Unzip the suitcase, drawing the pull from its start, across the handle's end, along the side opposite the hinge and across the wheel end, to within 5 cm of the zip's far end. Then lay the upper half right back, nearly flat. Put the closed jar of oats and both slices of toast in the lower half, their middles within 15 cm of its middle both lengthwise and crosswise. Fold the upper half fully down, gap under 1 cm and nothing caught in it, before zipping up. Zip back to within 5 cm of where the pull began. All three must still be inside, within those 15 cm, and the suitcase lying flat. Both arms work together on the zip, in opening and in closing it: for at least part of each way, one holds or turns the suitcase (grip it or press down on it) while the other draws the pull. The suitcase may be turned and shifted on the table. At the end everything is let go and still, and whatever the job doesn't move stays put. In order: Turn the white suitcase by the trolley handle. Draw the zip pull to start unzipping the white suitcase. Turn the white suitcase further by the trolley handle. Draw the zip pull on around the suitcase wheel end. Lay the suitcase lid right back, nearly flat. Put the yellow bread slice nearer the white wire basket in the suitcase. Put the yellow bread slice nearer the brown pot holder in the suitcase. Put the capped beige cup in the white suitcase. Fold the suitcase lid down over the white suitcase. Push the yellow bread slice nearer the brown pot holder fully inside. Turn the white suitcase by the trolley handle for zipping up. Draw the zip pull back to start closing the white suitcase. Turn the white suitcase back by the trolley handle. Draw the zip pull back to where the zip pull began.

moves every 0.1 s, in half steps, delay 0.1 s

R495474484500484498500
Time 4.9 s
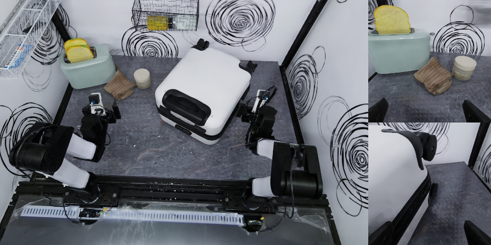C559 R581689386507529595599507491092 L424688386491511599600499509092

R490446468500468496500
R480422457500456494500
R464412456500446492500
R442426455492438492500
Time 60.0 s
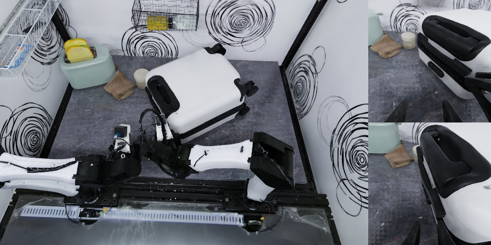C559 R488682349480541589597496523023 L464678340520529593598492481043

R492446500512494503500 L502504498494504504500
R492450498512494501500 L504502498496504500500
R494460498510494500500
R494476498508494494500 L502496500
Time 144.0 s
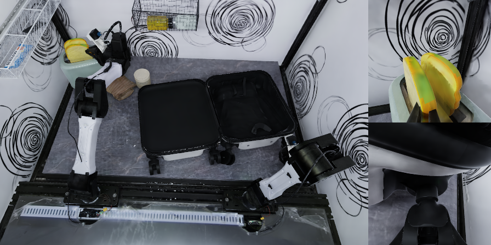C559 R621716348500546589591464519042 L397672445403502524524500597009

R482504499500496506500
R482504499500496506500 L500502500494502502500
R482504499500496506500 L500502500494502500500
R482504499500496506500 L500502500494500500500
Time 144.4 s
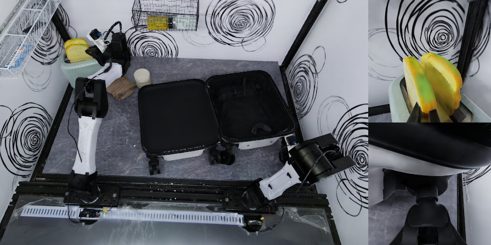C559 R621716348500546589591464519042 L397672445403502524524500597009

R482504499500496506500
R482504499500496506500
R482504499500496506500
R482504499500496506500
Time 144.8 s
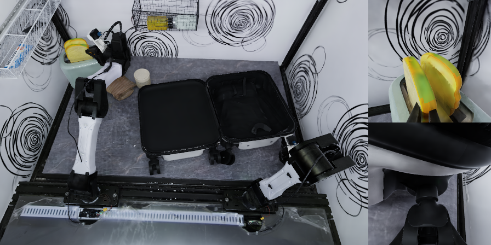C559 R621716348500546589591464519042 L397672445403502524524501597009

R482504499500496506500
R482504499500496506500
R482504499500496506500
R482504499500496506500
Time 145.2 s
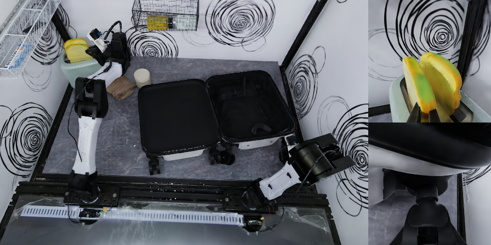C559 R621716348500546589591464519042 L397672445403502524524502597009

R482504499500496506500
R482504499500496506500 L500482500
R482504499500496506500 L500464500
R482504499500496506500 L500452500
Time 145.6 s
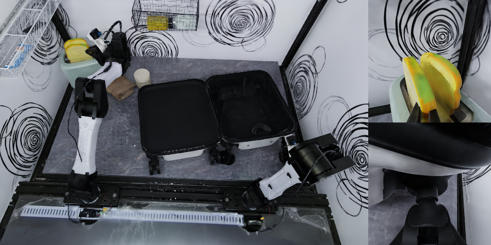C559 R621716348500546589591464519042 L397672445403502524524503597010

R482504499500496506500 L500440498
R482504499500496506500 L500432498508500500500
R482504499500496506500 L500422496514498499500
R482504499500496506500 L502414496518498499500
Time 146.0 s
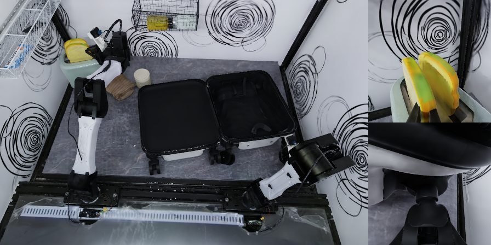C559 R621716348500546589591464519042 L397672446403504525525511596010

R482504499500496506500 L502404494520496499500
R482504499500496506500 L502398494524496499500
R482504499500496506500 L502392492528496499500
R482504499500496506500 L502392492530494499500
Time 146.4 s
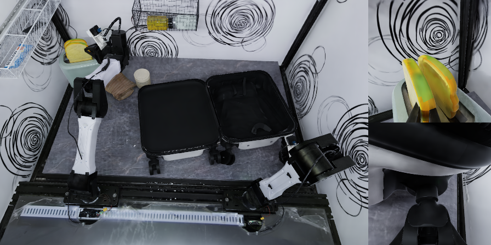C559 R621716348500546589591464519042 L397670446403505526526516595010

R482504499500496506500 L504392492532494496500
R482504499500496506500 L504396490534496496500
R482504499500496506500 L508408490536496496500
R482504499500496506500 L514424491534498496500
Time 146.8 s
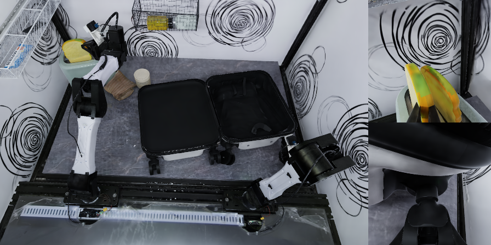C559 R621716348500546589591464519042 L395666446403504524525518595009

R482504499500496506500 L514424491536498496500
R482504499500496506500 L514424491536498496500
R482504499500496506500 L514424491536498496500
R482504499500496506500 L514426491536498496500
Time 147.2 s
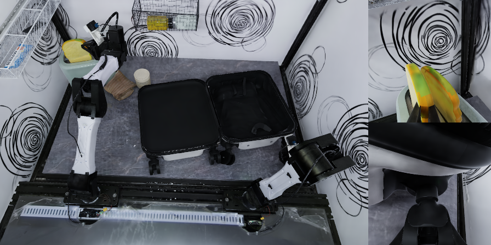C559 R621716348500546589591464519042 L395666446403504524524518595009

R482504499500496506500 L514430491534498496500
R482504499500496506500 L512436493530500497500
R482504499500496506500 L508450496524500497500
R482504499500496506500 L502468498516500497500
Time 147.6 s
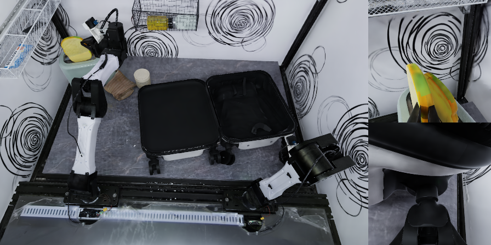C559 R621716348500546589591464519042 L397659445403502523523509597008

R482504499500496506500 L496494502506500498500
R482504499500496506500 L490530506494500500507
R482504499500496506500 L486556511486500501500
R482504499500496506500 L491560512482500503500
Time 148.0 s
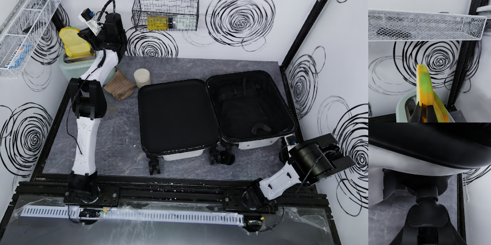C559 R621716348500546589591464519042 L398649444403501524524497597005

R482504499500496506500 L493552512486502501507
R482504499500496506500 L493548512488502501500
R482504499500496506500 L494540510490502500500
R482504499500496506500 L496530508492500500500
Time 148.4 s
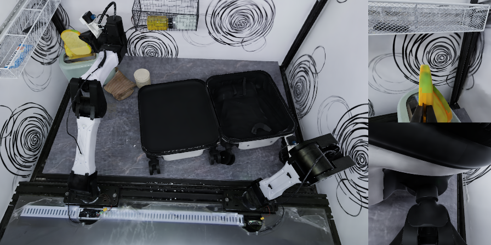C559 R621716348500546589591464519042 L398653444403502523523501597004

R482504499500498506500 L500516506
R482504499500496506500 L502504504498502500507
R484502499500496506500 L502504504
R486502499 L500504502
